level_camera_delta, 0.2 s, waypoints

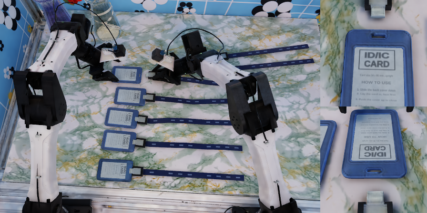R -26 838 483, -84 54 5, 7 2 100, 29. L -167 820 493, 62 78 -3, -5 0 -100, 79. Camera 852, -1 92 39, 100 1 0

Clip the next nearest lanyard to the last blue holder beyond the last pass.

R500500500500500500486 L499512497498502480500
